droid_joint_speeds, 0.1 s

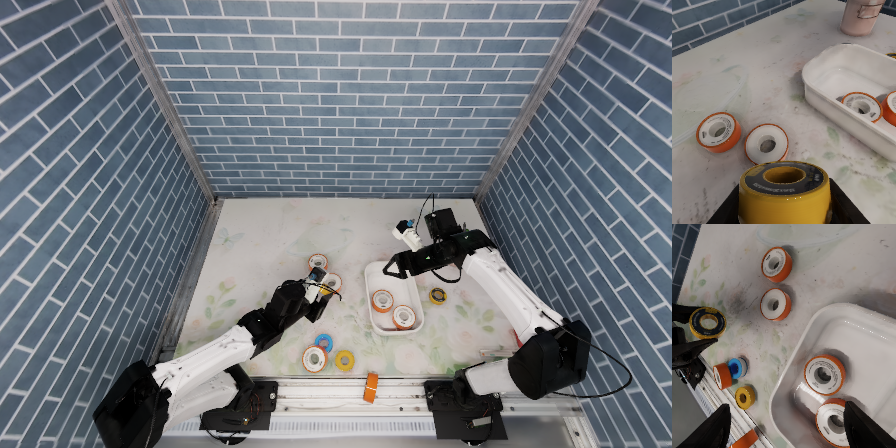R joints 17 83 75 -58 -33 -3, 288 -127 203, 17 62 -77, 48 -73 -48, 77. L joints -43 60 27 3 -4 0, 251 84 136, 67 -54 -51, -65 -76 -3, 55. Camera -115 50 901, 63 -1 -78, 0 -100 1

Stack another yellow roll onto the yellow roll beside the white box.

[0.20, 0.36, 0.32, -0.12, -0.25, 0.07, 0.18, -0.04, 0.52, -0.01, 0.82, 0.25, 0.22, 0.84]
